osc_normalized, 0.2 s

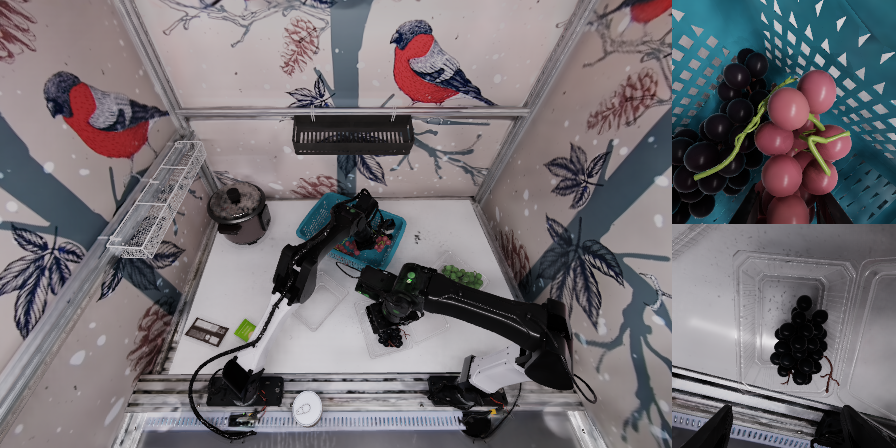R 142 -83 154, 11 1 -99, 30 -95 2, 69. L 463 -70 62, 22 -39 -90, -96 -23 -14, 33. Camera -126 53 880, 64 0 -77, 0 -100 0

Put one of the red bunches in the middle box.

[-0.003, -0.007, 0.002, -0.005, 0.003, -0.001, -0.56, -0.001, 0.003, 0.024, -0.001, -0.003, 0.000, 0.39]
